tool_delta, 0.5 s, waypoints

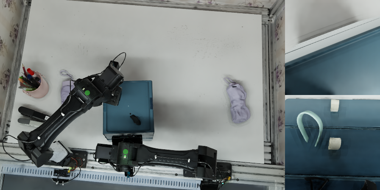R -52 1270 171, 0 88 47, -100 2 -4, 56. L -107 1219 330, 24 94 24, 94 -16 -31, 4. Camera 1455, 0 97 26, 100 0 0

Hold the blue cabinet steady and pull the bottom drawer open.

R558501536500500501499 L496499520503494501499
